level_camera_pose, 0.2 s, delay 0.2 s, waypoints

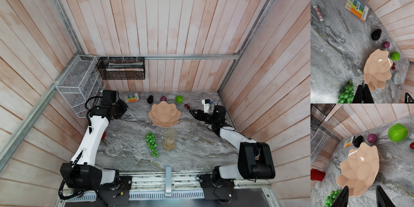R 255 715 512, -66 33 68, 67 66 33, 40. L -189 626 473, 22 74 63, 67 -59 46, 4. Camera 891, 0 77 63, 100 0 0
R564679378434533568567566533040 L453656368522574563567441546004

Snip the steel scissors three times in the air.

R554674379419526552549579536040 L465654375544561565560426529000
